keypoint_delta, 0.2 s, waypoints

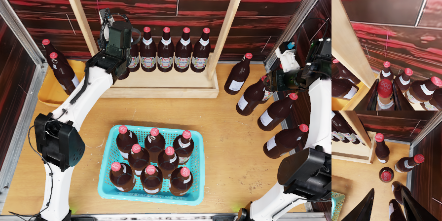R 397 602 456, -10 82 56, 98 0 18, 57. L -185 566 622, -38 28 88, 92 -2 40, 29. Camera 867, 3 88 48, 100 -3 0

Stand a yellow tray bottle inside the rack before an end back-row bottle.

R500500500504500501496500499 L497497495446496478501494497
